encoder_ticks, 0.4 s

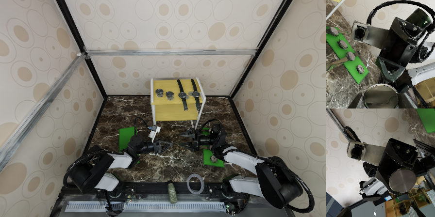R joints 23 72 23 43 -66 113, 208 -52 217, 2 100 -5, -51 -3 -86, 62. L joints -36 82 15 66 45 -51, 200 12 186, 16 -99 -1, -61 -11 79, 39. Camera -119 53 876, 64 0 -77, 0 -100 1
2314,2873,2314,2535,1295,3337,62,1636,2980,2220,2800,2555,1472,39

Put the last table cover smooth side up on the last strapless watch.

2349,2888,2330,2592,1312,3345,63,1637,2987,2227,2940,2544,1429,36
